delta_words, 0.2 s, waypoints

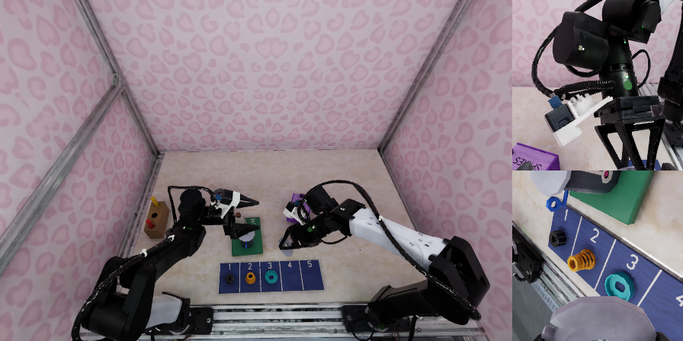R 97 741 304, -66 74 -14, 68 66 33, 62. L -10 629 352, 100 0 1, 1 0 -100, 79. Camera 884, -1 77 64, 100 1 0

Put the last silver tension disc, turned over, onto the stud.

R left 17 up 39 away 12 tipnear 4 cw 3 tipleft 15 close 5 L open 1
